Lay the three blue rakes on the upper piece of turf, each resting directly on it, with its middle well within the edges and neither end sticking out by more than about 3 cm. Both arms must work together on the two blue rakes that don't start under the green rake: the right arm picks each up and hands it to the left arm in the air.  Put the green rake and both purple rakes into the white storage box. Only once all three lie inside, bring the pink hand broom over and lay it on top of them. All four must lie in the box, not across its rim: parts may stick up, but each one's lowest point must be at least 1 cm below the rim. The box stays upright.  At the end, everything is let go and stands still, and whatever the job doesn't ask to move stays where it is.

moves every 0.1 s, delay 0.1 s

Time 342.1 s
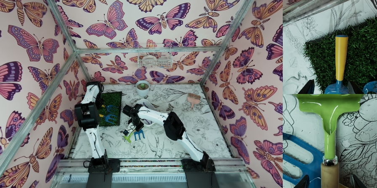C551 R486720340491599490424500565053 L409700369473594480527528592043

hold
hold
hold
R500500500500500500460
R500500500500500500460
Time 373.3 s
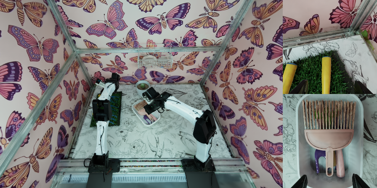C551 R513689367477592531580500560058 L411694419425560529528489595060

done
